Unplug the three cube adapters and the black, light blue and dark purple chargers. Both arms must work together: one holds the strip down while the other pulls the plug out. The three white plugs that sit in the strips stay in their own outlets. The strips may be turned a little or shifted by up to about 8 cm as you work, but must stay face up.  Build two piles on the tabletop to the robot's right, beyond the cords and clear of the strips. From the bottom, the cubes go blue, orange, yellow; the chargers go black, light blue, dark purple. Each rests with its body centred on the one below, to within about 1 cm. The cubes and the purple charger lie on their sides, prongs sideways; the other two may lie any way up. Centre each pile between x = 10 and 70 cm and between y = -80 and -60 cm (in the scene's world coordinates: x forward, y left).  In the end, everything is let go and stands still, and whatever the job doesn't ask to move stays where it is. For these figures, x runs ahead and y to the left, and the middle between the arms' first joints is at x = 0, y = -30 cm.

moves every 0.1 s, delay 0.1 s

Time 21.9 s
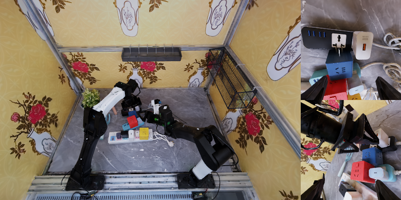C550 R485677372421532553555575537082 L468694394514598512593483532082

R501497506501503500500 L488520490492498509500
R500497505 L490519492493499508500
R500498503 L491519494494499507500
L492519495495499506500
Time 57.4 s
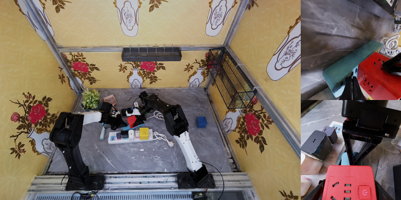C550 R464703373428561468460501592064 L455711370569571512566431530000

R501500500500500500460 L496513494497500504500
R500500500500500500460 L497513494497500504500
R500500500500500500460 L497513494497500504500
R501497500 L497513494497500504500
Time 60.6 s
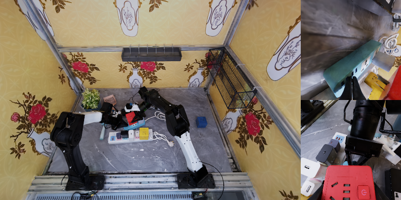C550 R463691372427560467459501591060 L456711371571570512565429528000

R501509500 L492512495496498506500
R501507500 L492512495496498506500
R501504500 L492512495496498506500
R501502500 L492512495496498506500
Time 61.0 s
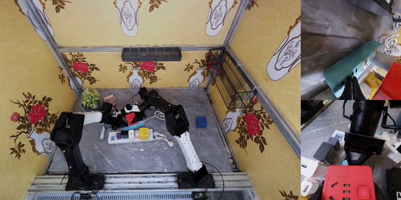C550 R464694372428561467459501591060 L456711371571570512565429528000

R501502500 L492512495496498506500
L492512495496498506500
L492512495496498506500
L492512495496498506500
L492512495496498506500
L492512495496498506500
R502489498 L492506495496498506500
R504478496 L491501495496498506500
R507462494 L491491496496498506500
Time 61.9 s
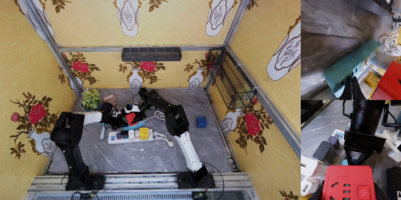C550 R464694372428562467459502591060 L456711371571570512565429528000

R510446492 L490482496496498506500
R518438493503501498490 L491473496497499505500
R526436492505502496490 L493464498499499504500
R538447492506503491490 L495457501
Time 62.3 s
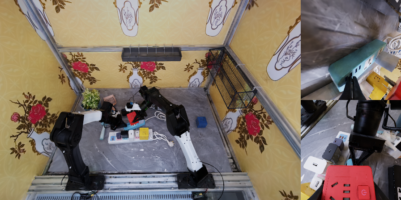C550 R467688371430563466460506591060 L454711369566575508569436533000

R546459492506503488490 L498450506504500498500
R542472493506502488490 L501449510507501496500
R544483492505502485490 L502448509508501496500
R546489491504502483490 L502449505509501497500
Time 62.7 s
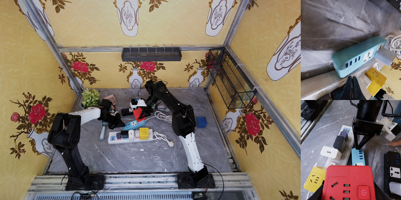C550 R479679372436571471464505593060 L452706367563578505572440536000

R546490491504502483490 L502449503509501497500
R548488491505502483490 L502448498511502499500
R551488492506503482490 L502447493512503501500
R550487492506503483490 L502449490513503503500
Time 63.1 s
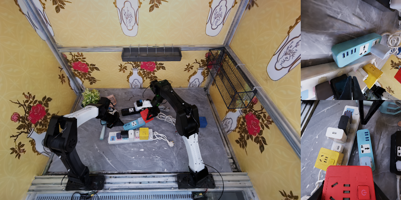C550 R491682371448582474468510594060 L451699365560580506573442536000

R550488493507502482490 L502451484513503505500
R550489493506502482490 L502454478513504507500
R549490493506502482490 L501459475512503507500
R550491492505502482490 L499462473511503508500
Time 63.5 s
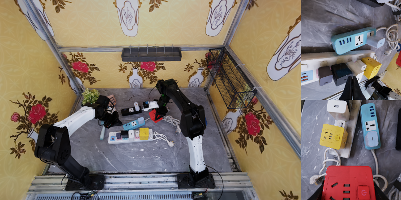C550 R506682371462590479473511596060 L451690360552584511580447528000

R552490492506502481490 L498464473511502509500
R550490493506502482490 L498466475510502509500
R551489494506502481490 L500474477511501509500
R552489496506502480490 L501482479511500509500
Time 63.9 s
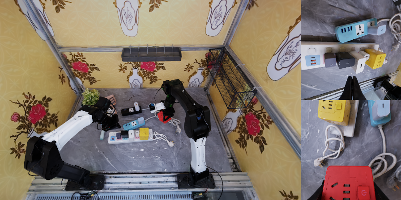C550 R520684371477596483478512597060 L450684351541590515588456519000

R549490496505502481490 L502487482510499508500
R550490496505502480490 L505495489511499507500
R552490497505502480490 L508503495512499507500
R549489498506502481490 L509506498512499506500
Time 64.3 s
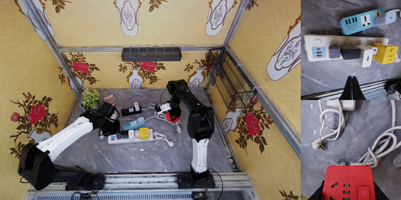C550 R533686372494599486483512598060 L451687343529594517594469514000

R550489501506502480490 L513507503514499505500
R551489503507502479490 L515507508515498504500
R547488504507502481490 L516507509515498503500
R549489503507502480490 L516506510513498502500
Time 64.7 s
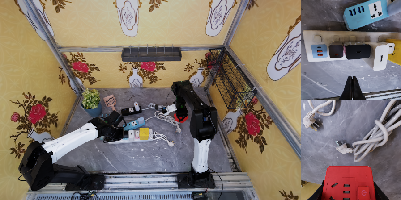C550 R547687373510599488489513599060 L452696339516596522598482508000

R551488504508502479490 L515504511513497500500
R548487504508501480490 L515500511512497499500
R549486505508501479490 L513494511510497496500
R551485506508502478490 L512488512508497494500
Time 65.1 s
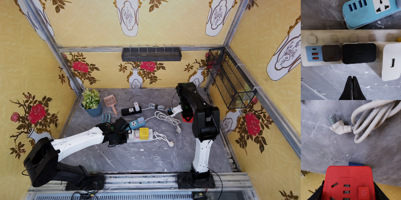C550 R560689374526596491494511599060 L454702339508596528599490506000

R548485506507502479490 L511485512506497493500
R550485506507502478490 L511485510505498493500
R549486506507501478490 L511485508505498493500
R546488505506501479490 L511484508505498492500
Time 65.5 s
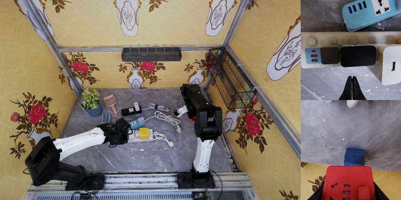C550 R573690376541591493499508600060 L454703339507595530599491506000

R533485504506500484490 L510485508505498493500
R527487505506500486490 L508486506504499494500
R523490504505500487490 L507488505503500495500
R522492503504499488490 L505491503502500497500
